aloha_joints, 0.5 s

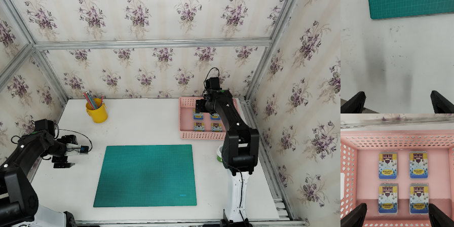R joints 3 124 112 -50 4 7, 530 -274 141, 49 -3 -87, -7 -100 -1, 84. L joints 17 89 61 -47 13 108, 315 366 91, 31 -13 -94, -95 1 -32, 87. Camera -115 -77 881, 64 0 -76, -1 -100 0
[0.303, 1.548, 1.067, -0.823, 0.222, 1.887, 0.99, 0.056, 2.157, 1.956, -0.874, 0.070, 0.128, 0.96]

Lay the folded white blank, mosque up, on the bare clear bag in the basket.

[0.303, 1.548, 1.067, -0.823, 0.222, 1.887, 1.00, 0.033, 2.000, 1.817, -0.908, 0.059, 0.090, 0.97]
